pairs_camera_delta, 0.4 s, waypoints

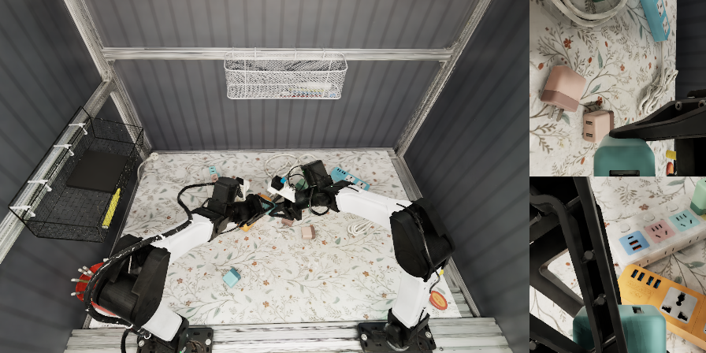R 29 106 859, -84 31 44, 11 -70 71, 40. L 4 105 849, 75 1 66, 55 -55 -62, 46. Camera 874, 0 -64 -77

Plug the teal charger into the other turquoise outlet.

R: grip=-40 | L: position x=+0 y=-4 z=+3 rotation rx=+0.2 ry=-0.5 rz=-0.4 grip=+1
